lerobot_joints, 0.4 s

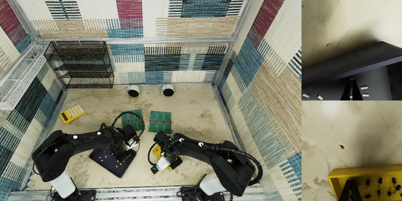R joints 44 82 40 -48 0 -80, 151 -165 17, -1 0 -100, 84 55 0, 4. L joints -48 99 58 -48 1 5, 192 92 16, -2 -1 -100, -80 -60 2, 3. Camera -127 -61 884, 63 -1 -77, -3 -100 -1
{"right_j1.pos": 44.0, "right_j2.pos": 82.1, "right_j3.pos": 40.2, "right_j4.pos": -48.0, "right_j5.pos": 0.5, "right_j6.pos": -80.2, "right_grip.pos": 4, "left_j1.pos": -48.0, "left_j2.pos": 99.4, "left_j3.pos": 57.8, "left_j4.pos": -48.2, "left_j5.pos": 0.7, "left_j6.pos": 5.2, "left_grip.pos": 3}

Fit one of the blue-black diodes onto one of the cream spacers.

{"right_j1.pos": 31.8, "right_j2.pos": 73.7, "right_j3.pos": 43.5, "right_j4.pos": -53.9, "right_j5.pos": -15.8, "right_j6.pos": -86.6, "right_grip.pos": 0, "left_j1.pos": -42.6, "left_j2.pos": 83.8, "left_j3.pos": 49.8, "left_j4.pos": -41.9, "left_j5.pos": 10.1, "left_j6.pos": 15.7, "left_grip.pos": 0}
